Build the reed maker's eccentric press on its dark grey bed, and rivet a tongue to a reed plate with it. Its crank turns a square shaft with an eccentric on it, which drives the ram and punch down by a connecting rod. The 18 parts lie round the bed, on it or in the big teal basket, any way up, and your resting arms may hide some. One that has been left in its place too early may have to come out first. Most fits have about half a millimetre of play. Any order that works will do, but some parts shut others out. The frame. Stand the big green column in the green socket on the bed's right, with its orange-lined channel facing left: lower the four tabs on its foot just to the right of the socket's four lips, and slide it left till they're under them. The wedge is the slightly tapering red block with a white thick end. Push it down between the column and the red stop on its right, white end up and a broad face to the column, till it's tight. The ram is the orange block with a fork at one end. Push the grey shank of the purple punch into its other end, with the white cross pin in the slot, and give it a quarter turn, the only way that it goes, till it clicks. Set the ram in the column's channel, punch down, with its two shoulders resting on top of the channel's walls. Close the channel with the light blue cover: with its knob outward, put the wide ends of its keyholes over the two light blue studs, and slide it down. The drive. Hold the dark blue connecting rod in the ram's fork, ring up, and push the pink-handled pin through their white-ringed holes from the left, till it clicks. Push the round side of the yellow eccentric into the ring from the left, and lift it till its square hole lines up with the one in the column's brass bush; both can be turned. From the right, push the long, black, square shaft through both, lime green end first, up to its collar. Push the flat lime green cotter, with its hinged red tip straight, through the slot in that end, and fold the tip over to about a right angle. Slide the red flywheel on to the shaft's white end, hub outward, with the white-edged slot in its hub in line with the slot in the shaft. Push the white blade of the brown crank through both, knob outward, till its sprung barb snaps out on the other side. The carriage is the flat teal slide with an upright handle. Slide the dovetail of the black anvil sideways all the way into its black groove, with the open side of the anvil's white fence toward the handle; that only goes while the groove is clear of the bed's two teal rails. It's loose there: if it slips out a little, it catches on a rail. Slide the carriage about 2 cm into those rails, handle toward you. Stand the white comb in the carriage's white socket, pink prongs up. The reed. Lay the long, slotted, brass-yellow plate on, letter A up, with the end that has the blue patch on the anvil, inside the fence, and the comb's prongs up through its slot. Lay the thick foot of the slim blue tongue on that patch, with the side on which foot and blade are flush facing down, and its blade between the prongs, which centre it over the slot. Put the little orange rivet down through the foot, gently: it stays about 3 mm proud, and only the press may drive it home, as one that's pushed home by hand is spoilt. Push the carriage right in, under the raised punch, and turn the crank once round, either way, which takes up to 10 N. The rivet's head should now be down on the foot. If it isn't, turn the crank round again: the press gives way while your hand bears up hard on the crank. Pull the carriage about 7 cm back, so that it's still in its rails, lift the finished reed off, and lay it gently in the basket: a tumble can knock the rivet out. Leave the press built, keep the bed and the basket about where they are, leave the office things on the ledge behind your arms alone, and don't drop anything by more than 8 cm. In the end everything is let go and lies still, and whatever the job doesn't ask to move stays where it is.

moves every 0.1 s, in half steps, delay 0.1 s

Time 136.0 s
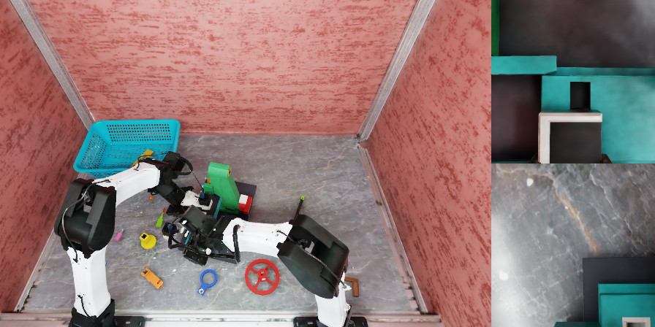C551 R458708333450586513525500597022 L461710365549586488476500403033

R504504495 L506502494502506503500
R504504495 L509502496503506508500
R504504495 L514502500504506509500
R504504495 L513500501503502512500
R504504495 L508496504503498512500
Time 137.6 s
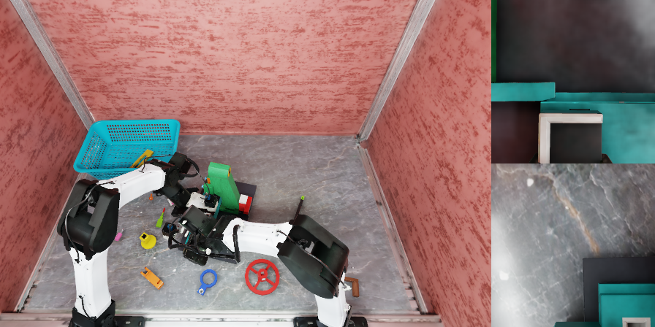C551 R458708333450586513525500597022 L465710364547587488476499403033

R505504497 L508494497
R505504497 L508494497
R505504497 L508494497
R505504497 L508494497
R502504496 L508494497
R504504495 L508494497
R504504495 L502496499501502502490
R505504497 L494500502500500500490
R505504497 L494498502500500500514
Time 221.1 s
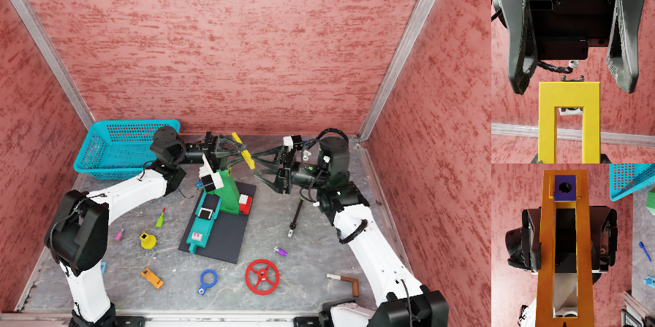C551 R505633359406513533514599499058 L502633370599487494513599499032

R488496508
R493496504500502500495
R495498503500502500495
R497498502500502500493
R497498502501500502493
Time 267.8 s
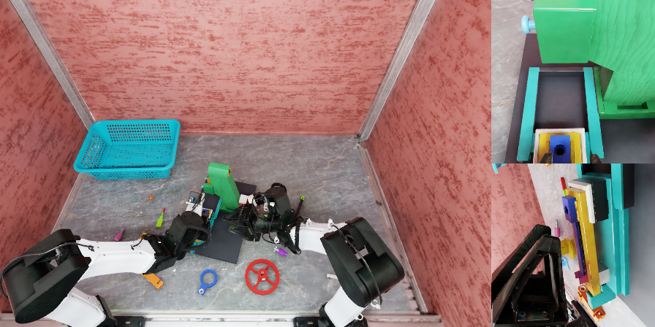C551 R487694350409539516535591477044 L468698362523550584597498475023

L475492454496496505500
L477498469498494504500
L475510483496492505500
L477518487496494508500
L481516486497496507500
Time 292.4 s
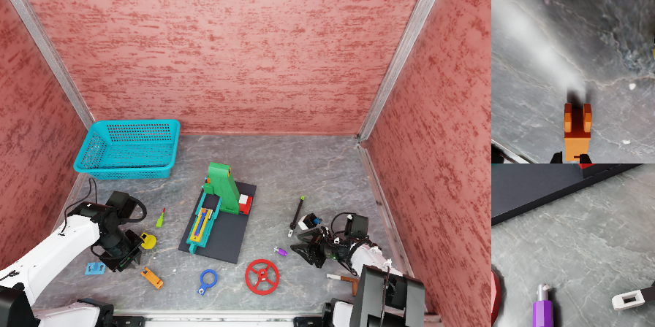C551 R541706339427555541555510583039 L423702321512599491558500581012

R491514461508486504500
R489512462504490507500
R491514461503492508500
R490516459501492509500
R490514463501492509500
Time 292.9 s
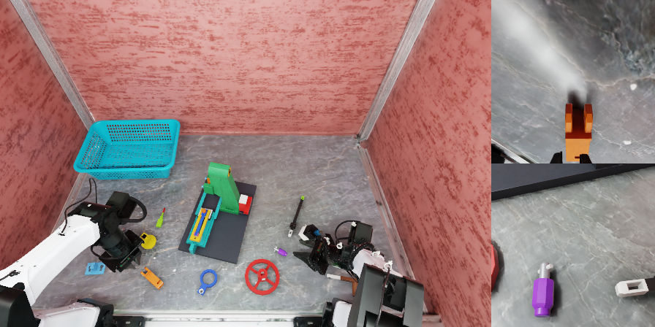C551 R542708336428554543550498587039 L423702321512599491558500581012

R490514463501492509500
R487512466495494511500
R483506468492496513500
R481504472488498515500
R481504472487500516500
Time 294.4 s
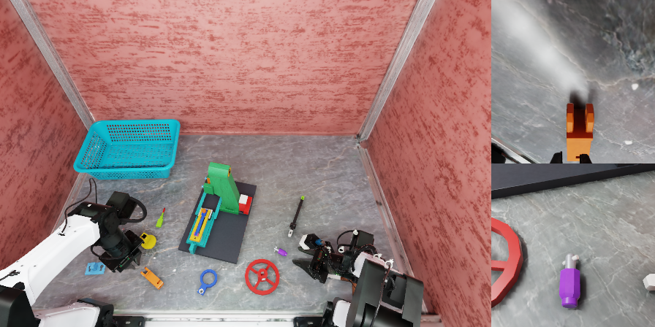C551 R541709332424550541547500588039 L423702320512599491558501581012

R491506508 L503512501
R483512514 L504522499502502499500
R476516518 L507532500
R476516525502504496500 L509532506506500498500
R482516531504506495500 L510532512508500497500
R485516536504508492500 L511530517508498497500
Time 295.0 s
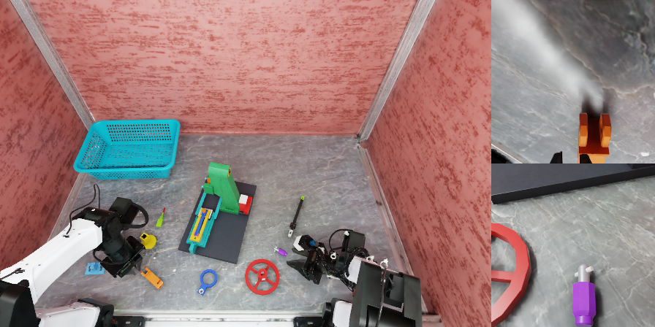C551 R535712331422549538545502589039 L423708318511599488559503581012

R489514538504508492500 L511530517508498497500
R491512537506508491500 L511526517508500497500
R495510537507508493500 L511520517508500497500
R497510531507508493500 L510518515508498497500
R495510529507508493500 L510518512506498498500
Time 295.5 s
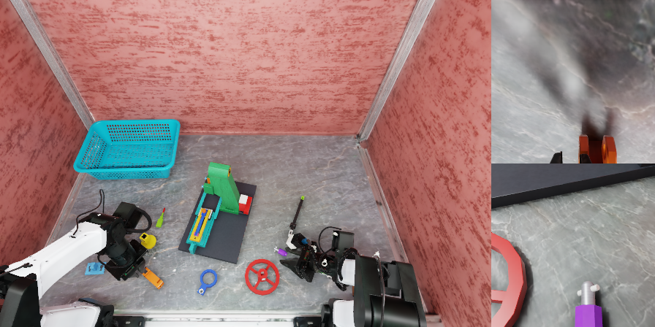C551 R532715333422550538546504589039 L423712318511599489559502581012

R494508528509506492500 L508520509
R497506528509506492500 L507516507
R499504527509506492500 L507516507
R502500525509506492483 L507516507
R504500521507506493483 L507516507
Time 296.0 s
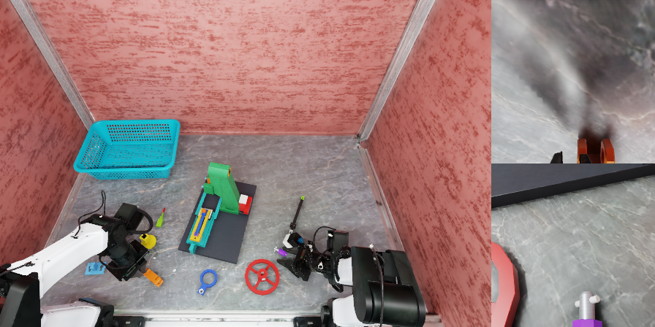C551 R530717335422550538546504589032 L423713318511599489558502581011

R506500520507506493491 L507516507
R505500518507504493500 L507516507
R507500517507504493500 L507516507
R504502514506504494500 L507516507
R504500509504502495478 L507516507503500498489
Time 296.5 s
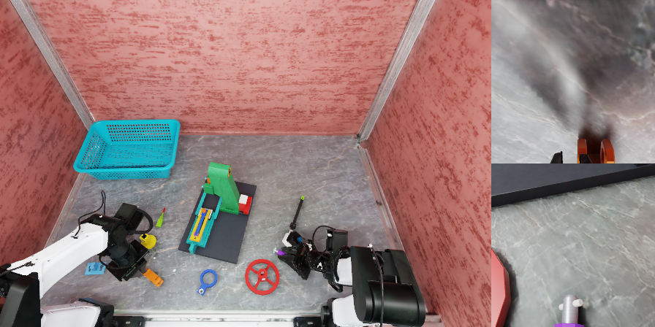C551 R530717336424551540547501588023 L423713318511599489558502581011

R502500506503502498478 L507516507503500498489
R502500503502500499486 L506516501
R501500502500500500486 L502516496
R500500500500500500486 L502516496
L502516496
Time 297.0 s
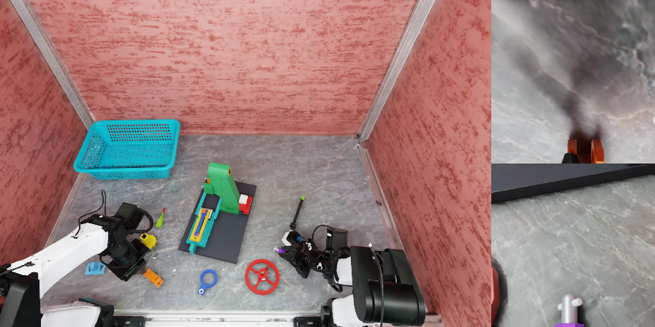C551 R530717337425551541548499588015 L424713319513599491558500581000

L502516496
L502516496
L502516496
L502516496
L502516496
L502516496
L502516496
L502516496
L502516496
L502516496
L502516496
L502516496
L502516496
L501506497
L497498499
L497494499
L497488499
L497484499
L497480499
L499476506502500499514
L499472513504500499508
L500476514506500498510
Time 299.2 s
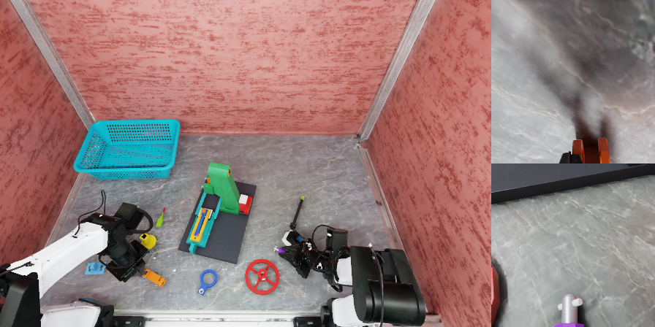C551 R530717337425551541548499588015 L424712317512599488558503581010

L501480516508500497500
L500484514508500497500
L501484516508500497500
L501486516508500497500
L501486516506500498500
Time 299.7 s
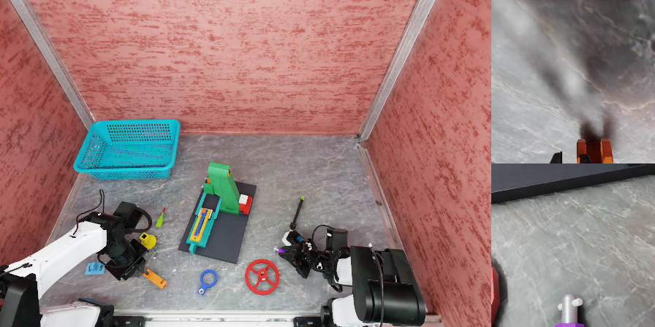C551 R530717337425551541548499588015 L423711318512599488558503581012

L502488513506500498500
L501492509
L501496504
hold
hold
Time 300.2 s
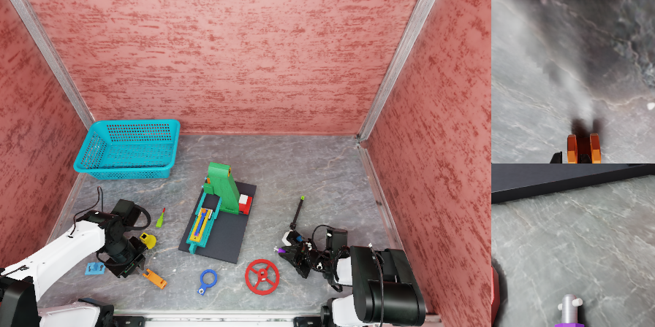C551 R530717337425551541548499588015 L424710319513599491558500581012

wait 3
L505502497500496500500
L510502493501492502500
L515502490501490502500
L514502488501488502500
L509508489498490501500
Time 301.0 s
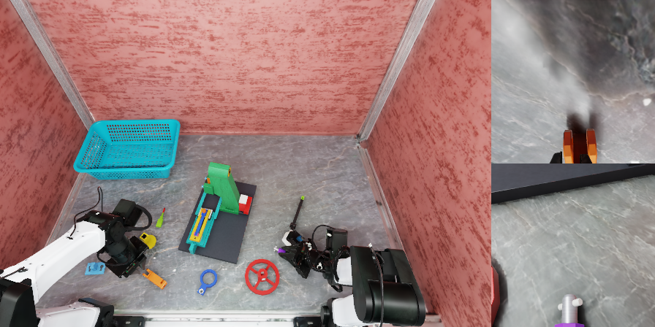C551 R530717337425551541548499588015 L425709319513599492556499583012

L505512489498492501500
L502514489
L502514492
L502512492
L503512493
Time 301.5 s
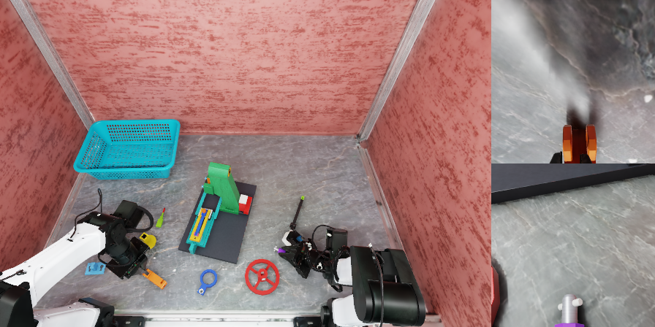C551 R530717337425551541548499588015 L425709319513599492554500584012

L503512493
L501508494
hold
hold
hold
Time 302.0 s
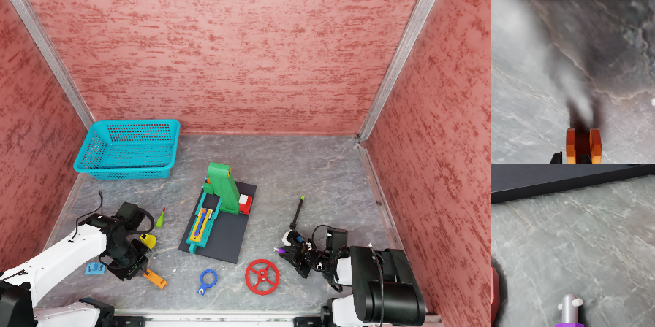C551 R530717337425551541548499588015 L426710318513599492553500585012

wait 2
L500504500
L501508502500498500500
L499512503
L499514503
L501518502
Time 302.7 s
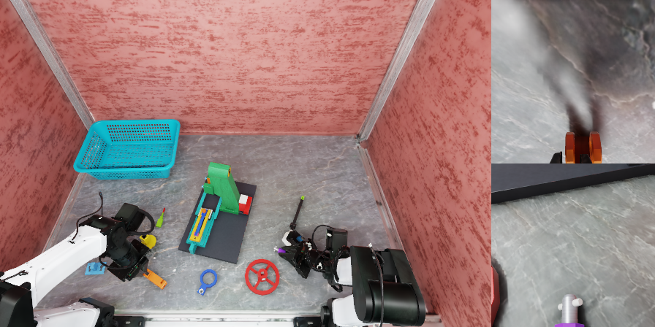C551 R530717337425551541548499588016 L426712318513599493553499585012

L503520501
L503516501
L501514502
L501514502
L500512500
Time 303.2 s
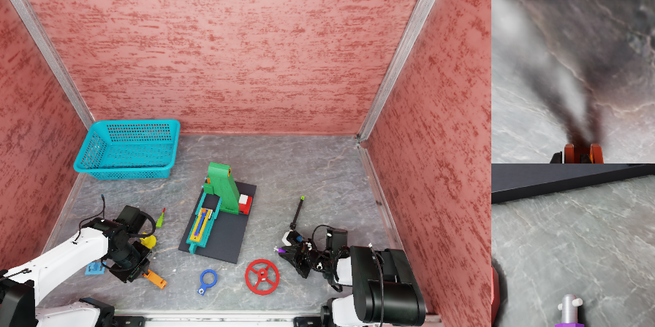C551 R530717337425551541548499588016 L426714318513599493552499585012

L499510498
L500506500
L500504500
L499504498
L499504498496500501488
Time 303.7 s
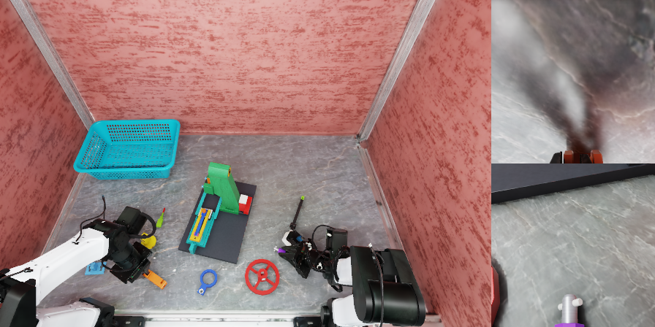C551 R530717337425551541548499588016 L426715318513599493552499585012

L499502498497500499488
L500502500
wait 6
R503494498 L498478501
R507490496497500499490 L497456502
R508482494 L506436520505498497496
R509476499496500501490 L515420541513498494496
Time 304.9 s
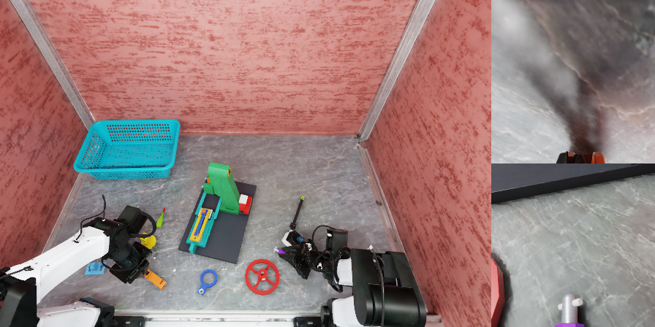C551 R530716336425552540548501588016 L426712319513599492552500585006

R509474503 L518424546514498493496
R494454516494500502490 L529422562519498490496
R478432529492498503490 L541422576522496486496
R458424542492496503490 L544426581522496483496
R447432542488498503490 L545434578521496484496
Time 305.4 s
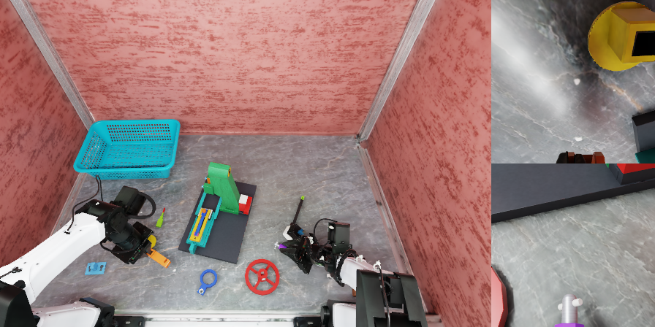C551 R529706340424552540546500589016 L431698332518598505550486585006

R443448537481500503490 L543440572521496484496
R461466528482506502490 L536454555517498486496
R443454537484506505490 L545442571524498482496
R421444540486506507490 L553428587530498480496
R394426543487504513490 L563412607535498477496
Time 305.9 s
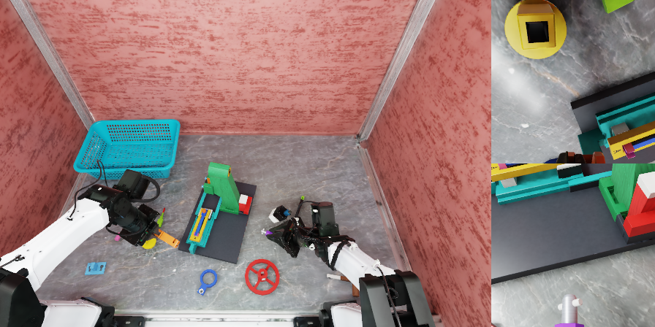C551 R516698345422554531542510590016 L437691342524596513548477585006

R387414546489508517490 L568404611538498475496
R401420539492510517490 L557418590531498477496
R412426534494512516490 L544432567526498481496
R422430530497512517490 L536444551521498484496
R444444528499510513490 L527452537517500486496
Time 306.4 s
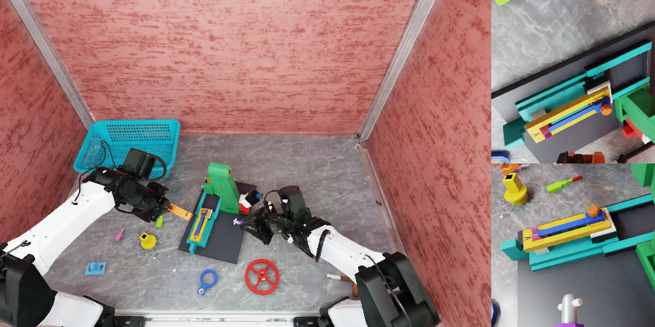C551 R495688347418551525540521589016 L445681356531591526544462581006

R442440524500508514490 L526454536516500487496
R439438521503506515490 L524456532516502487496
R430434517504504517490 L522456533517502489496
R440438518505504516490 L523458531517502489496
R451444523507506514490 L519460528515502490496
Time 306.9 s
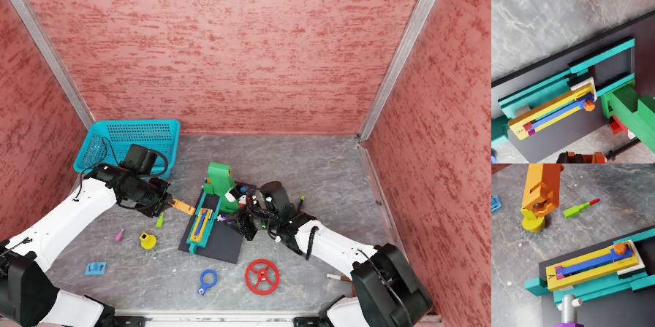C551 R484682347415548523539528588016 L447679359533590528543459581006

R457448526509506513490 L518462524515502490496
R459450525509504513490 L517464522513502491496
R462452523510504512490 L516464521513502491496
R467452522510504512490 L516464521513502491496
R471454524512504511490 L513470520513502491496
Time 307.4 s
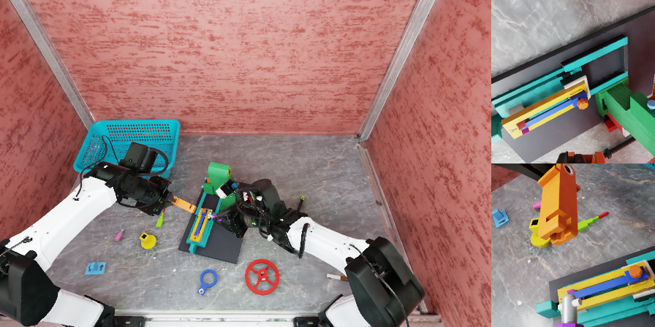C551 R479680347415547522540531586016 L448677360535589530542457580006

R472456526514502510490 L509480513508500494496
R470458527514502510490 L504488507505500497496
R470458527514502510490 L501492502
R475458524514502510490 L500494500
R479458523514502510490 L499496498
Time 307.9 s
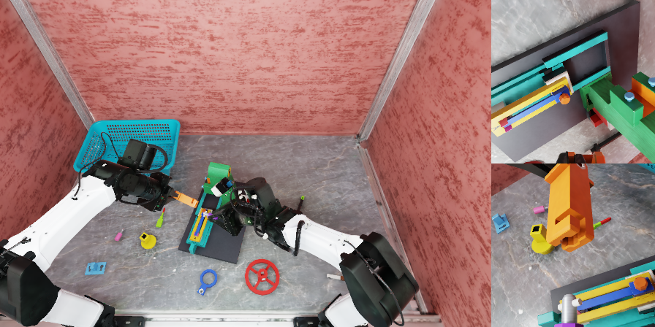C551 R476680349415547522540531586016 L449675362537587533541453578006

R484458520514502510490
R484458520514502510490
R484460520514502510490
R484460520514502510490
R487464516513502508490
R492476510508502504490
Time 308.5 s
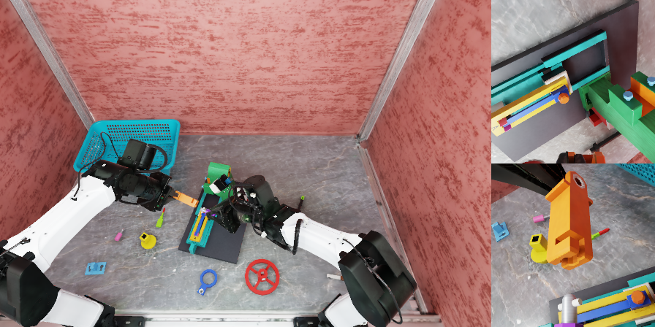C551 R474676351413543525540529587016 L449675362537587533541452578006

R498490504
hold
hold
hold
hold
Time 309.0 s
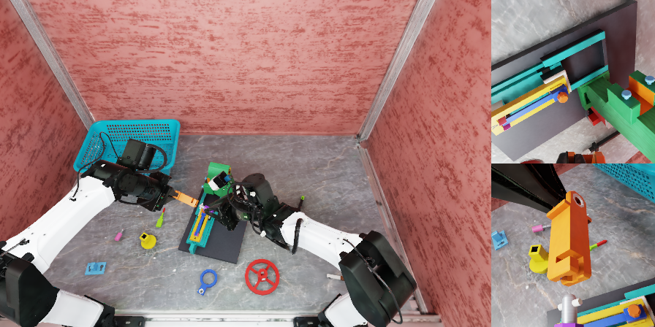C551 R474675352413542526540528587016 L449675362537587533541452578006

R497498502496496498490
R492500506493496493490
R492500506493494493490
R494510499493496493490
R501522490493494493490
R499522491494496494490
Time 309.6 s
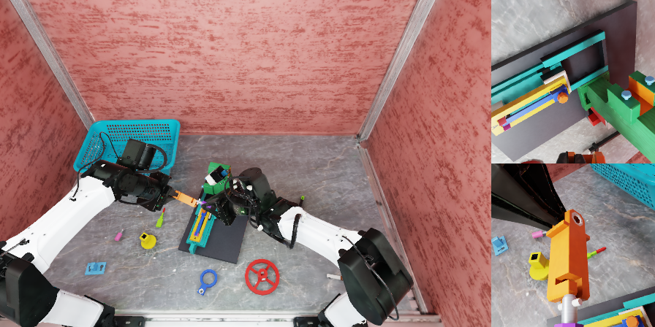C551 R472673353414543526540528587016 L449675362537587534541452578006

R497518492494496494490
R498514494495496496490
R498514494495496496490
R501512494498496497490
R501512494498496497490
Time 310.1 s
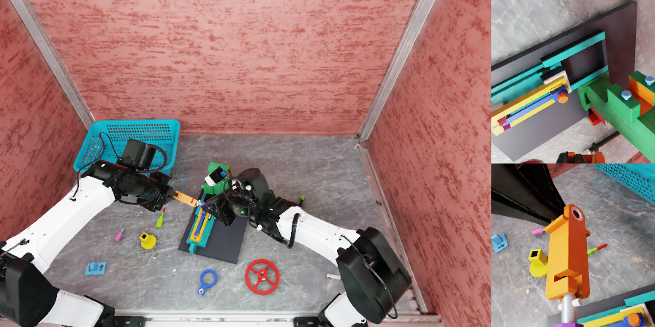C551 R472673353414544525540528587016 L449675362537587534541452578006

R501512494498496497490
R501510494496496498490
R501508494
R499504496
hold
hold
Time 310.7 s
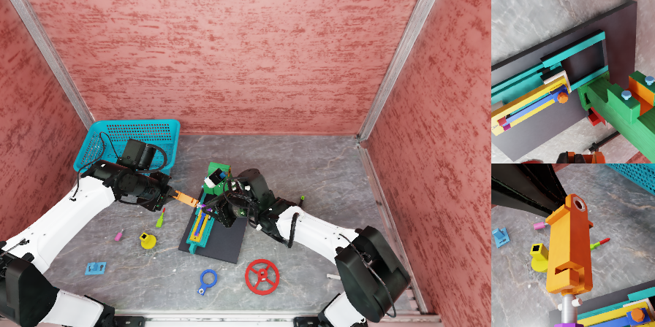C551 R472675352414545523539530587016 L449675362537587534541452578006

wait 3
R501498502
R498498504
R496498505
R493498504
R493498504
R492498503
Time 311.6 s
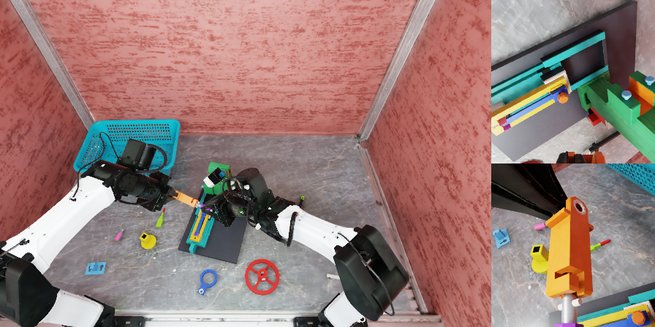C551 R471675353414545523539530587016 L449675362537587533541452578006

R492498503
R492498503
R491498504
R491498504
R491498504
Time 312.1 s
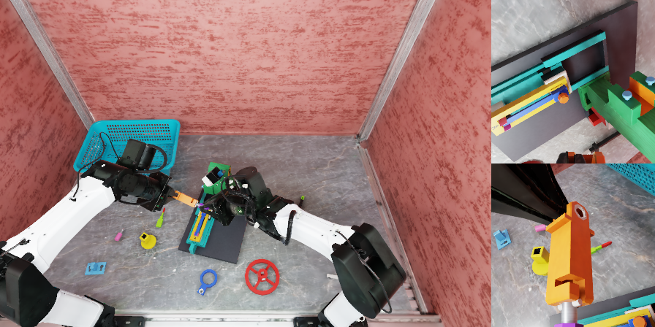C551 R470675353414545522538530588016 L449675362537587533541452578006

R493498504
R495498503
hold
hold
hold
R498500504
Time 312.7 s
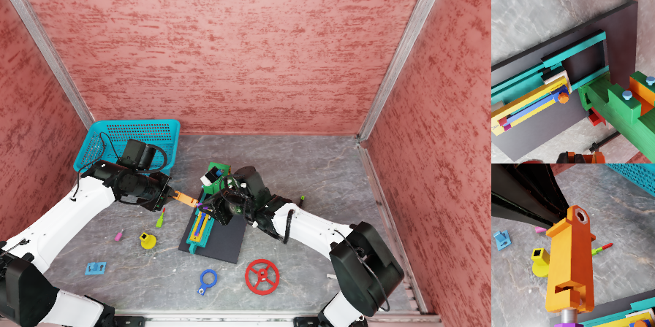C551 R469675354414545522538530588016 L449675362537587533541452578006

R497500507499502498490
R493500507
R489500505498500497490
R488496503
R491494504500500500490
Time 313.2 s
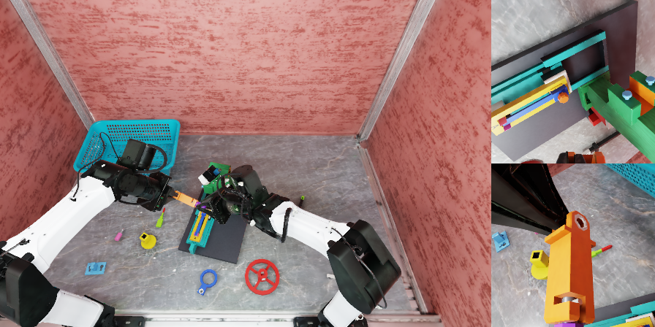C551 R468675355414547522538530588016 L449675362537587534541452578006

R492494503
R494494502
R494494502
R494494502
R494494502
R494494502
R494494502
R496494501
R496494501
R496494501 L504500499
R496494501 L504500499
R496494501 L504500499
R497494499 L504500499
R496496505517500493490 L504500499
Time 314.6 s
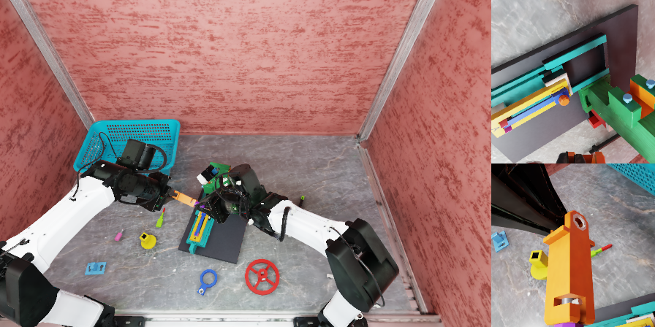C551 R467675355415547522539530587016 L448675362536587534541453578006

R495500511532500486490 L504500499
R497500509543502481490 L504498499
R498498508549502480490 L508498497
R503496508552504477490 L512498497
R507494507557504477490 L516496495498504494496
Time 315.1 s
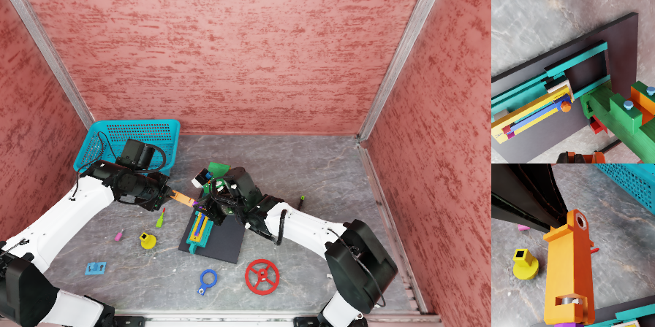C551 R465676355419550531541511591016 L446675363533588535541453578006

R511492505558504476490 L518496495498504494496
R512490504561504476490 L522496493497506492496
R512490504561504476490 L522496493497506492496
R512490504559502478490 L522496493497506492496
R513488506559502478490 L522496493497506492496
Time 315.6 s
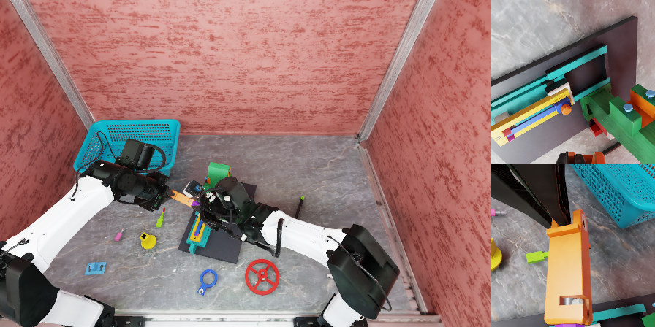C551 R465676355427549548542477588016 L446675363533588535541453578006

R513488506559502478490 L522496493497506492496
R513488506559502478490 L522496493497506492496
R514488503561502476490 L521496491497506492496
R514486503561502476490 L521496491497506492496
R514486503560502475490 L521496491497506492496
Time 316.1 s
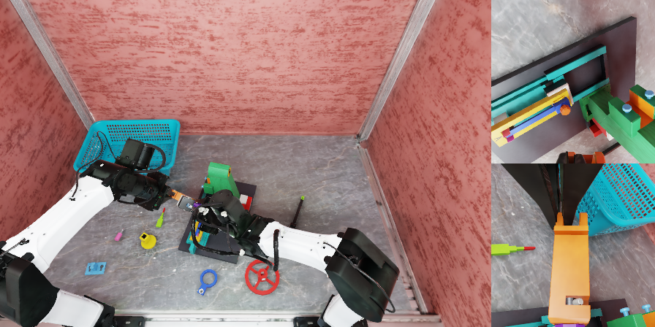C551 R465676356434541563537446575016 L446675363533587535541453578006

R514486503558502476490 L521498491497506492496
R512486504558502476490 L517498493497504492496
R509486503557502477490 L514498493497504495496
R505488504558502479490 L512500492497502495496
R505488504558500479490 L509500492
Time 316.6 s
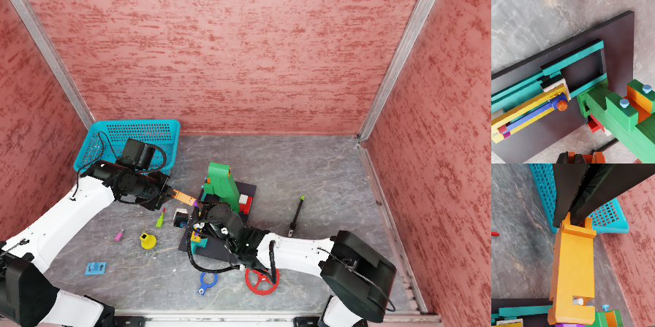C551 R466675355441530575529421554016 L447675363535587536540452578006

R504488502558500479490 L509500492
R503488501557500477490 L509500492
R503488501555500478490 L508502490496504498496
R503492498552498477490 L508502490495504496496
R502496496551498476490 L508502487495504496496
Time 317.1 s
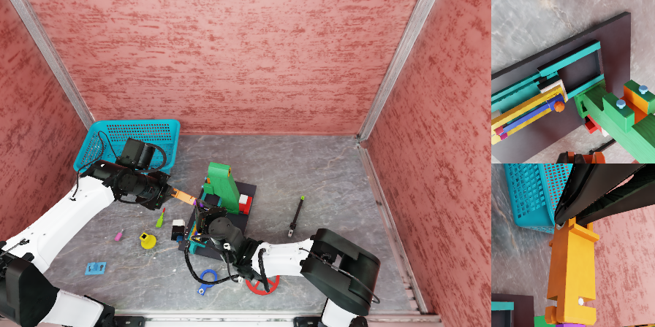C551 R466675356446513583518405526016 L447674364535586537540451577006

R502496496538496482490 L507504486493504497496
R501496494524494486490 L507504486493504497496
R501498494515492490490 L509504485493504497496
R500500493511492491490 L507506481491502497496
R499500491511490491490 L504506481491502497496
